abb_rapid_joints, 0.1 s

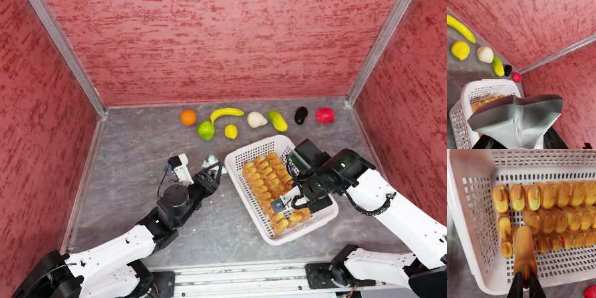R joints 36 70 71 -80 2 -76, 180 -183 185, 16 7 -98, 92 36 17, 5. L joints -46 63 24 34 -12 -63, 276 62 224, 82 -57 -9, -21 -44 87, 41. Camera -107 44 890, 56 -1 -83, -5 -100 -2
T_ROB_R: MoveAbsJ [36.0,70.2,70.6,-80.5,1.7,-75.9], vmax, fine, tool0;
T_ROB_R: g_MoveTo 5.0;
T_ROB_L: MoveAbsJ [-46.3,62.8,24.0,33.8,-11.8,-63.0], vmax, fine, tool0;
T_ROB_L: g_MoveTo 40.7;

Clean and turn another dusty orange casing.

T_ROB_R: MoveAbsJ [35.6,70.4,69.7,-79.7,-0.3,-75.7], vmax, fine, tool0;
T_ROB_R: g_MoveTo 0.0;
T_ROB_L: g_MoveTo 30.0;
